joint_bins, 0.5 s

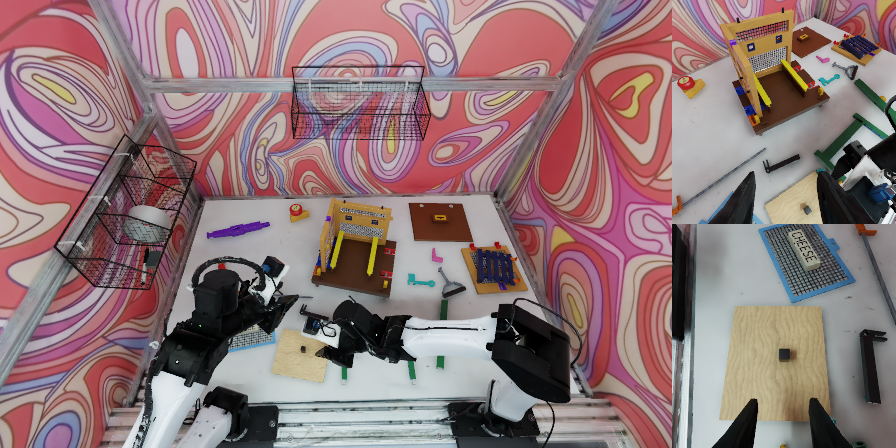R joints 65 98 51 0 -10 -10, 158 100 79, 13 69 -72, 98 -19 0, 37. L joints -18 39 46 -40 20 13, 215 171 260, 64 -57 -51, -65 -76 1, 42. Camera -119 63 905, 63 -1 -77, -2 -100 -1

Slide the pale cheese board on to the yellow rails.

132 156 136 150 131 131 100 129 128 129 127 128 130 120
